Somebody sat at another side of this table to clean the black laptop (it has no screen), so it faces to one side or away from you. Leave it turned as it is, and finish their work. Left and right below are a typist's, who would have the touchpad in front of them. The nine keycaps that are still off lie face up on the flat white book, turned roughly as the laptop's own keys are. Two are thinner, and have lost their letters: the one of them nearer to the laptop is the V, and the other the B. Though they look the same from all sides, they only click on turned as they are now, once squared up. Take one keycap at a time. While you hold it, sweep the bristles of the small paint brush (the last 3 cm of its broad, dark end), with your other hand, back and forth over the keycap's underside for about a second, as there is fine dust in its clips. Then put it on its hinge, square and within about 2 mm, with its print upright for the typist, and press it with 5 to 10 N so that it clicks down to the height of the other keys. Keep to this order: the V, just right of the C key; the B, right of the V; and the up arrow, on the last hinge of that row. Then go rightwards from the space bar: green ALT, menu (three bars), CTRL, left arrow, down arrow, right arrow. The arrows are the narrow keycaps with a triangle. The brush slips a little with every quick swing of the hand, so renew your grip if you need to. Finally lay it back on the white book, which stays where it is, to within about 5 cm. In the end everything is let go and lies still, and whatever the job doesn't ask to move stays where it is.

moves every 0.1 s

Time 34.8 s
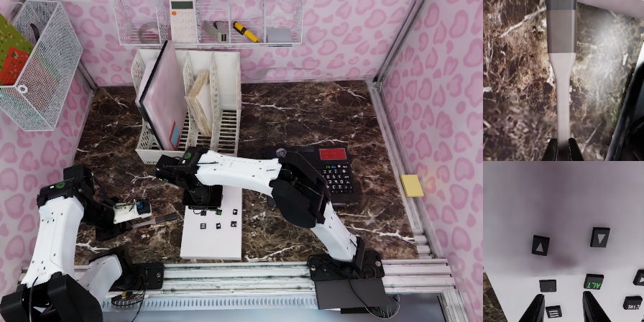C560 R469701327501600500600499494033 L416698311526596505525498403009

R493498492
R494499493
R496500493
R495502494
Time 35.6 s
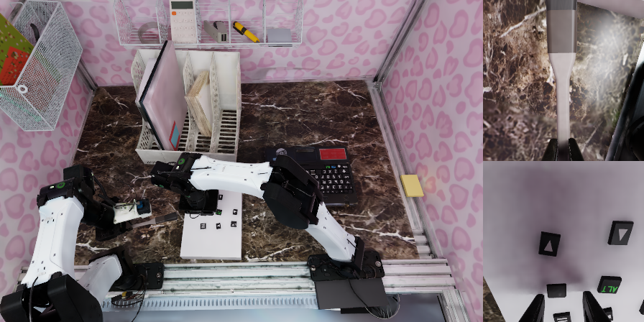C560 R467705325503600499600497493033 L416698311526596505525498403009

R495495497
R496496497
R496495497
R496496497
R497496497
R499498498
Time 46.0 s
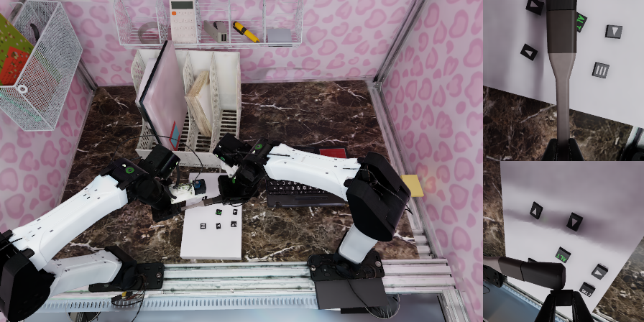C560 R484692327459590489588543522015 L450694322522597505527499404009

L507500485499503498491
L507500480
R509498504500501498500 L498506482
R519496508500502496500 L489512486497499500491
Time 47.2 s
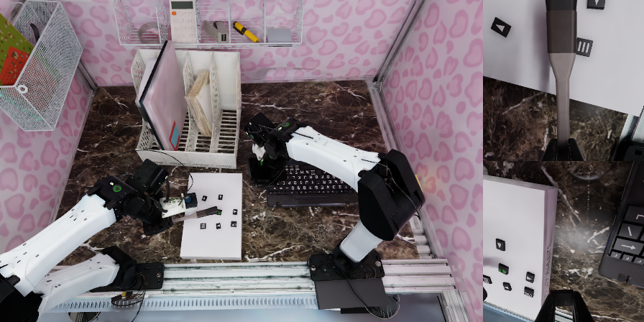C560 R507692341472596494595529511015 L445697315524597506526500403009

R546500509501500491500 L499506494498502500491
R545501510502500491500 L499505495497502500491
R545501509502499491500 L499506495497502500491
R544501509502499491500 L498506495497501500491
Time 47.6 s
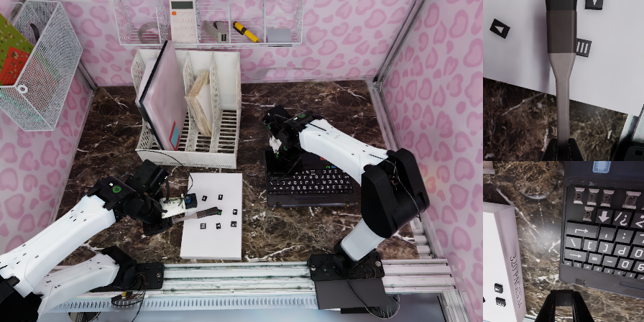C560 R520693347479598497598521508015 L445697314525597506525500403009

R544502509501500491500 L498506495497501500491
R544504509501500490500 L499504497
R543505509501500491500 L500501498
R543507510500500490500
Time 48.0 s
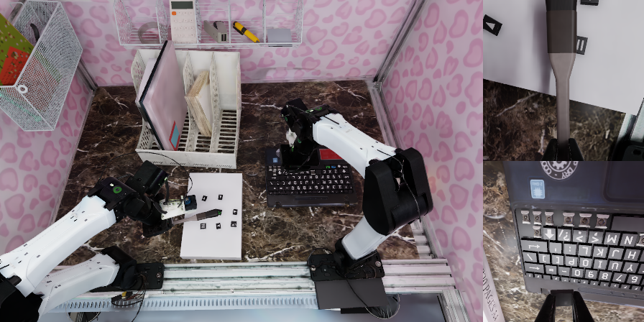C560 R533694353487599500599513504015 L445698313525597505524498403009

R543510510500500490500
R541513509499500490500
R536514508499499491500
R530515506499499492500
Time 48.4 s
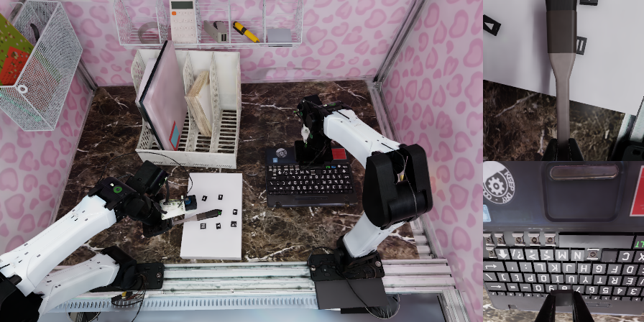C560 R545697358495600501600505500015 L445699313525597504524498403009

R524514504499498493500
R519513503499499494500
R512509501499498496500
R509510499499499497500
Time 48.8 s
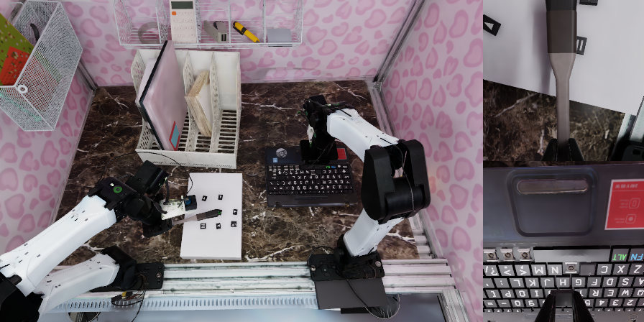C560 R550700360500600501600500500015 L445699313525597504524498403009

R507510497499499497500
R508512497499499497500
R507511497499499497500
R506511497
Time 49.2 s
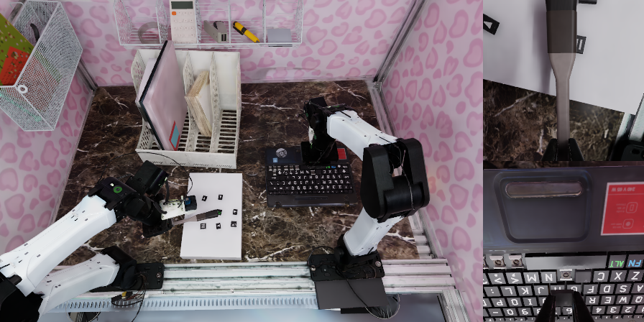C560 R551702361501600502600499500015 L445699313525597504524497403009

R504511496
R503510496
R503509495
R503507496
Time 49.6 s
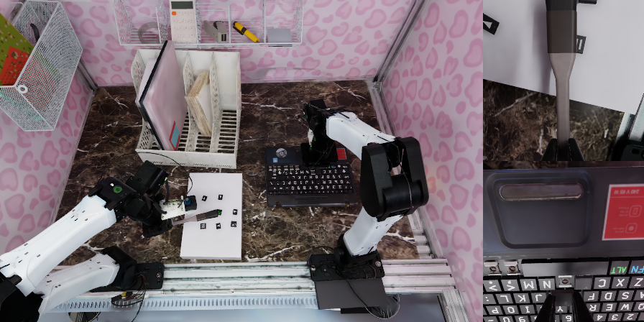C560 R551704361502600502600498500015 L445699313525597504524497403009

R503506495
R503505495
R503504494
R503504494
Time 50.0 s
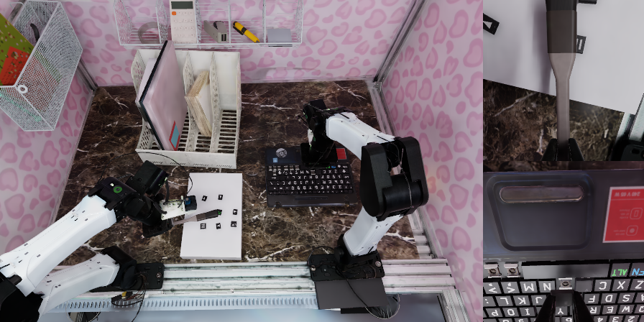C560 R551704361502600503600498500015 L445699313525597504524497403009

R503504493
R503503494
R502502497
hold
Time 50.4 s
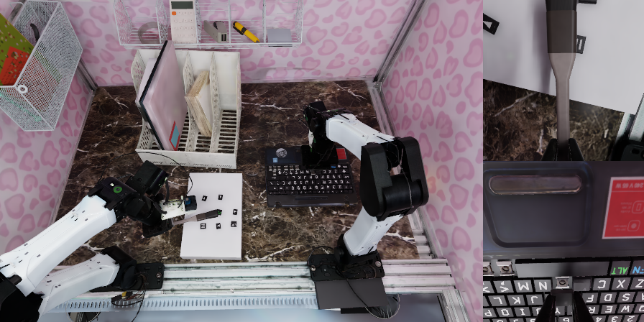C560 R552705360503600501600497501015 L445699313525597504524497403009

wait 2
R500502500
R499504500
R499506501
R499507501
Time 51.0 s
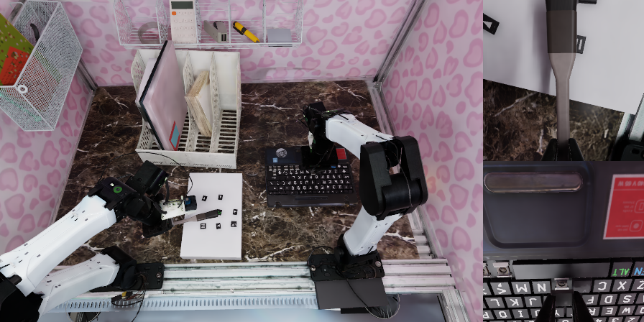C560 R552706360503600500600497501015 L445699313525597504524497403009

R499506502
R499505502
R499503501
R499500500
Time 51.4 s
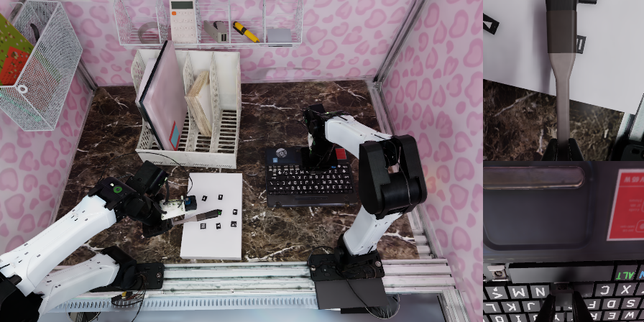C560 R552708359503600500600497501015 L445699313525597504524497403009

hold
R499499502
R499498502
R499498502
R499498501
R499498501
R499498501
R500498501
R500498501
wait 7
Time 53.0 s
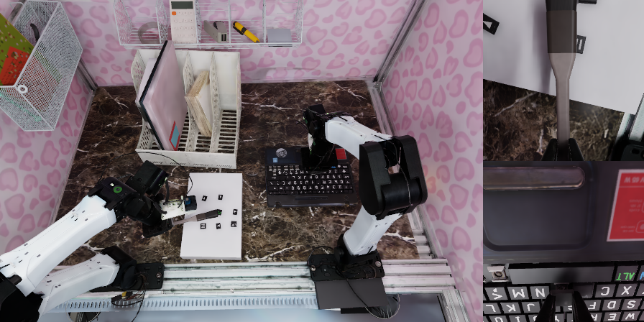C560 R552708359503600500600497501015 L445699313525597504524497403009

R500499501500501500514
R500499501500501500510
R500500501500500500506
hold
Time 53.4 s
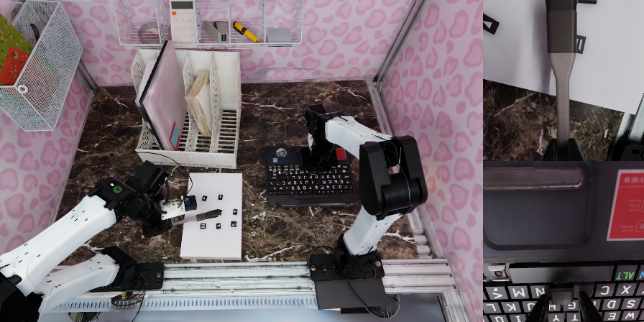C560 R552708359503600500600497501025 L445699313525597504524497403009

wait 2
R499489501
R499478501
R499479501
R500485499
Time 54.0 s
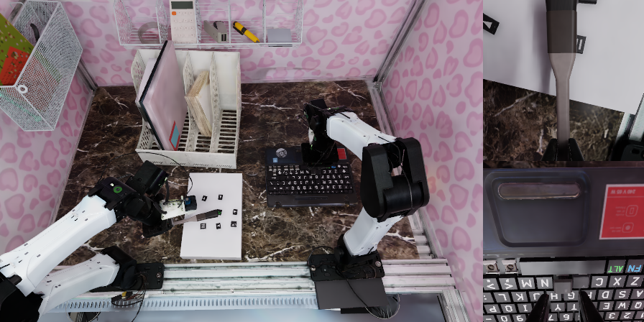C560 R552703361502600503600498501025 L445699313525597504524497403009

R501493495498501500474
R501496494497501500474
R501496498499501500491
R499496500
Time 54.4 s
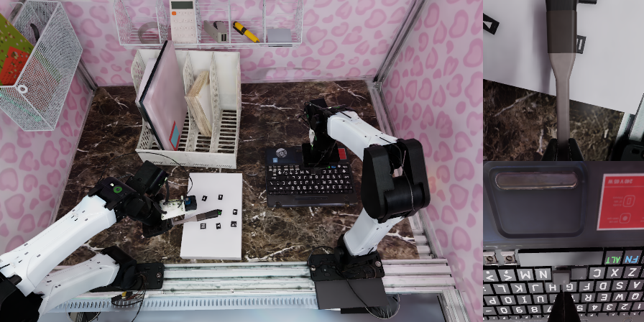C560 R552702359503600500600497501000 L445699313525597504524497403009

R499508501
R499518501
R500518501
R500520500
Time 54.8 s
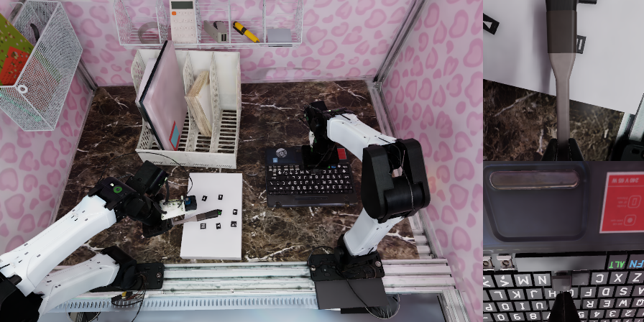C560 R552704359503600501600497501000 L445699313525597504524497403009

R499520502
R499525500
R500528499
R500527499
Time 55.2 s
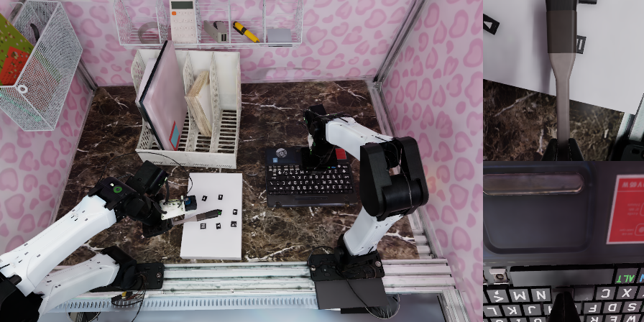C560 R552708360502600503600498500000 L445699313525597504524497403009

R500522499
R500518498
R500518497497500500500
R500511497497500500500
R500504497
R500504497497500500500
R500505498
R499505498
R499505498
R499505498
R500505498
R500505498
R500505498
R499504498
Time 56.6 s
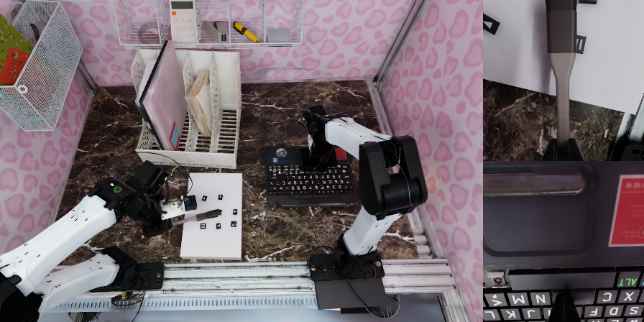C560 R552709360503600502600497501000 L445699313525597504524498403009

R499504499
R499504498
R500504499
R500504499
R500504499
R500504499
R500504499
R500494499
R500484499
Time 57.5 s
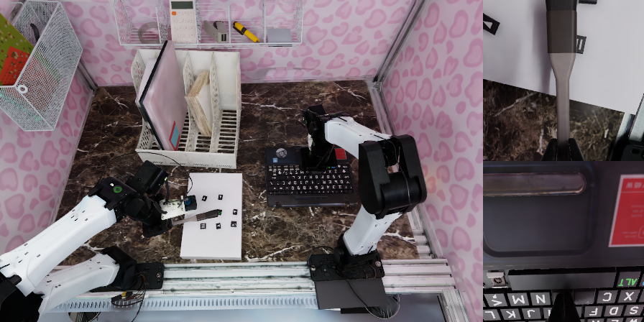C560 R552709360503600501600497501000 L445699313525597504524498403009

R491473496499500500530
R482464494500501500530
R470464491501502501520
R462468486501503501500
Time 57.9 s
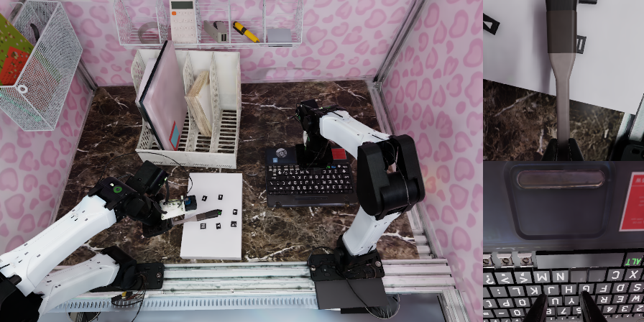C560 R546703359503600499600497501029 L445699313525597504524498403009

R460471484502504501500
R460475484502505501500
R459477486503506502500
R459479487503506502500
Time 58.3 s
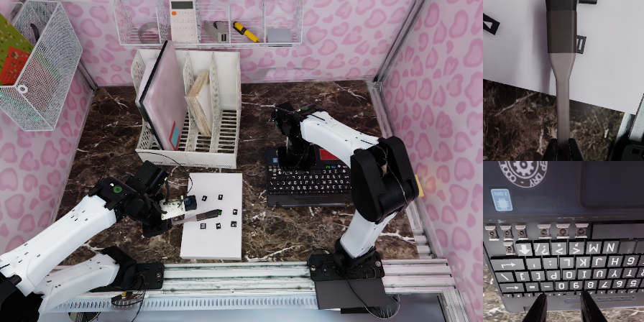C560 R534699354504600498600496501029 L445699313525597504524498403009

R458482487502507502500
R458486487502507502500
R459490487501506502500
R459492486500506501500
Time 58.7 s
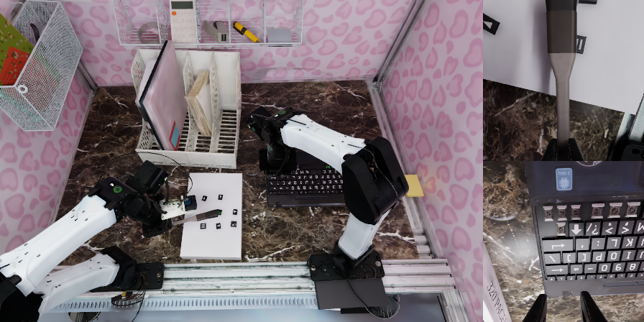C560 R519696350503600499600497498029 L445699313525597504524498403009

R458492486500506501500
R457493487501506502500
R458494486501506502500
R458495486501506502500
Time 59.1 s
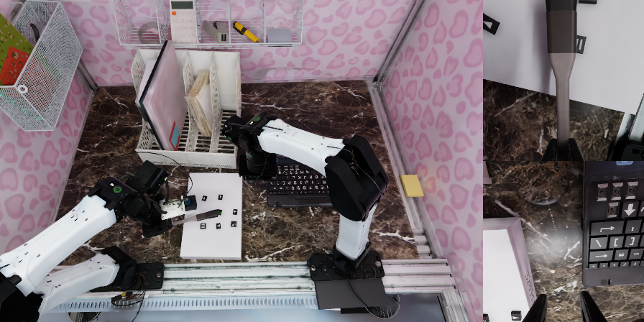C560 R505696345502600499600497496029 L445699313525597504524498403009

R458496487500506501500
R458498487500506501500
R459499487500506501500
R463500487500505501500
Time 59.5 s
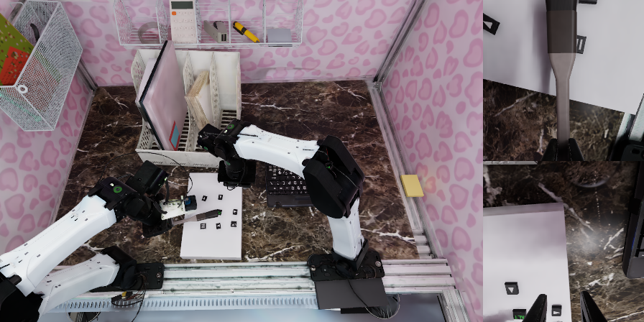C560 R491698342502600499600498493029 L445699313525597504524498403009

R474497490501504501500
R479498491501504501500
R482499493501504501500
R481500494501503501500
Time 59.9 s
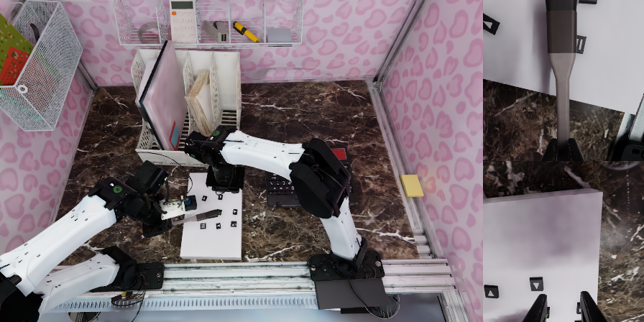C560 R484700339502600498599497490029 L445699313525597504524498403009

R483500494
R485498495
R488496497
R490497498
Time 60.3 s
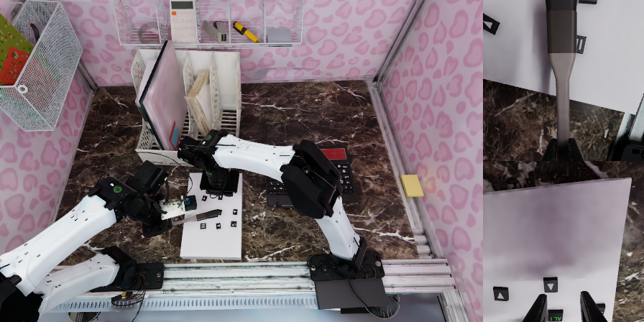C560 R480702338503600498599497489029 L445699313525597504524498403009

R492499498
R492500498501501502500
R490501498501501503500
R491500498501501503500
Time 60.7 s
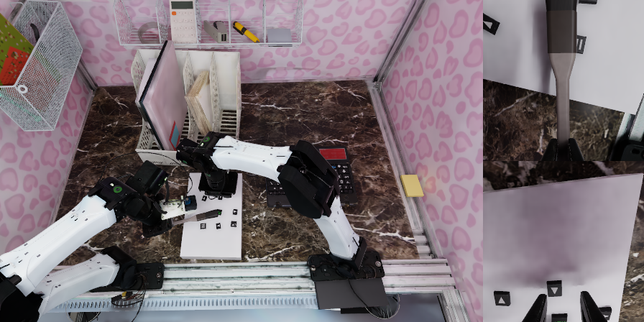C560 R479704337503600498599497488029 L445699313525597504524498403009

R493498498
R495497498
R496496498
R497496498
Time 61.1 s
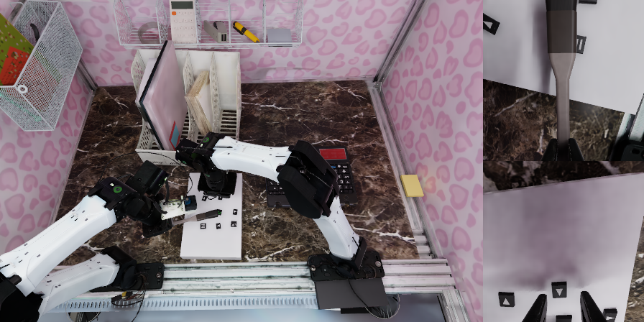C560 R479704338502600498599498487029 L445699313525597504524498403009

R497496498
R497496498
R498497499
R499497500
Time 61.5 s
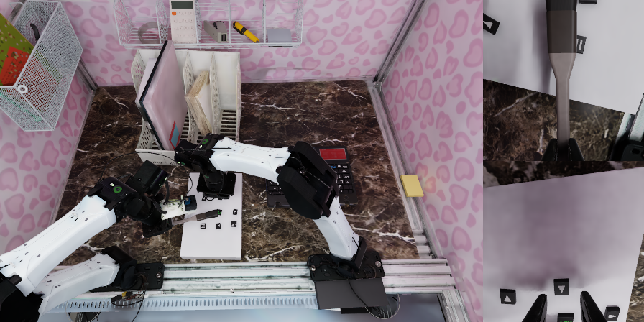C560 R478704337502600498599498487029 L445699313525597504524498403009

R499497501
R500497501
R500497501
R500497501
R500497501
R500497501
R500497501
R500497500
R500497501
R500501501
R500504500
R500507500
R501508500500499500500
